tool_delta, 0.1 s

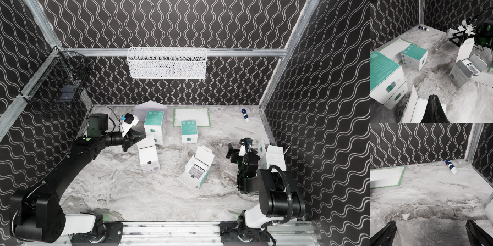R 285 800 492, 6 28 96, 99 7 -9, 92. L -177 653 452, 85 39 36, 45 -17 -88, 0. Camera 895, 1 78 63, 100 -1 0

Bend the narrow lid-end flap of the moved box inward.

R500500500500500500500 L510459525509500488500
